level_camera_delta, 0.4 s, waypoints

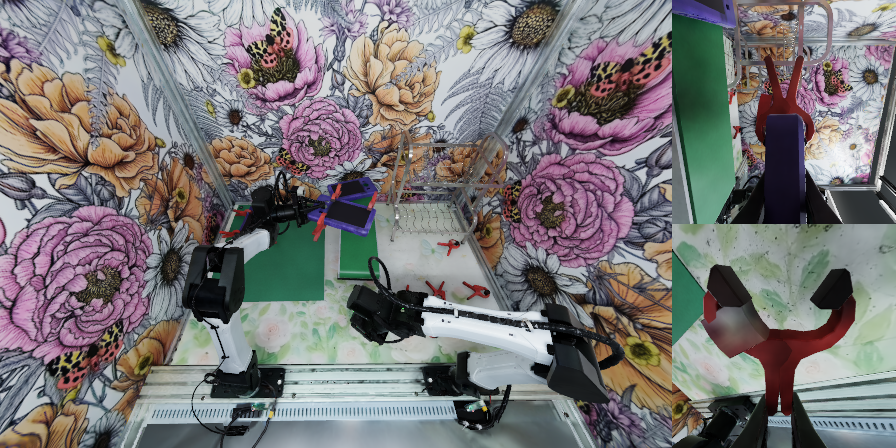R 68 691 191, -33 93 13, 78 35 -51, 18. L -48 521 517, 97 -1 23, -1 -100 0, 22. Camera 796, 0 76 65, 100 0 0

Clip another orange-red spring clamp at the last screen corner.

R467423518520491544482 L500500500500500500478
